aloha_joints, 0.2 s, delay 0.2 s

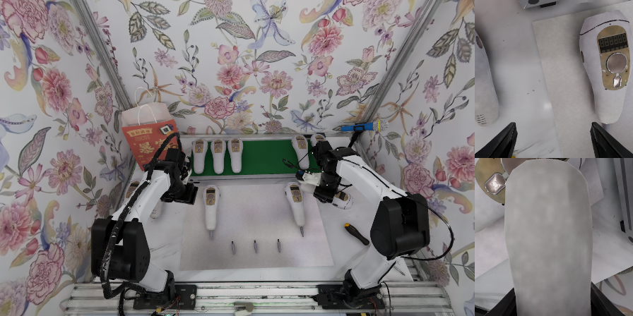R joints 12 98 80 -68 12 -48, 325 -271 115, 10 -20 -98, 85 -49 18, 62. L joints -7 87 69 -60 1 4, 302 269 120, 19 -3 -98, -16 -99 0, 74. Camera -136 62 875, 64 1 -76, 0 -100 -1
[-0.116, 1.521, 1.199, -1.056, 0.010, 0.064, 0.79, 0.209, 1.715, 1.391, -1.181, 0.212, -0.832, 0.66]

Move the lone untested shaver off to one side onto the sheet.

[-0.116, 1.521, 1.199, -1.056, 0.010, 0.064, 0.80, 0.364, 1.706, 1.403, -1.170, 0.187, -0.928, 0.36]
